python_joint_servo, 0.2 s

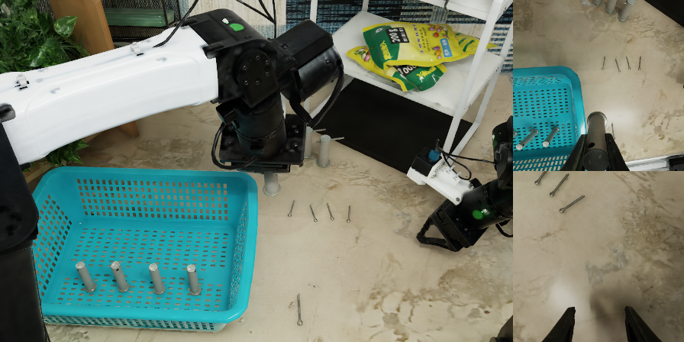R joints -9 83 39 -29 -28 -50, 276 -266 39, 29 43 -85, 73 -67 -9, 50. L joints -58 102 100 -71 -15 -49, 251 -1 207, 35 -10 -93, -12 -99 6, 19. Camera -244 0 713, 69 2 -72, 2 -100 -2
right.servo_j([-0.156, 1.456, 0.672, -0.502, -0.495, -0.880])
right.gripper.move(0.050)
left.servo_j([-1.008, 1.780, 1.752, -1.243, -0.269, -0.853])
left.gripper.move(0.019)

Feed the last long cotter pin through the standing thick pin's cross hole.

right.servo_j([-0.190, 1.480, 0.729, -0.524, -0.651, -1.137])
left.servo_j([-1.080, 1.961, 1.878, -1.279, -0.305, -0.930])
left.gripper.move(0.000)
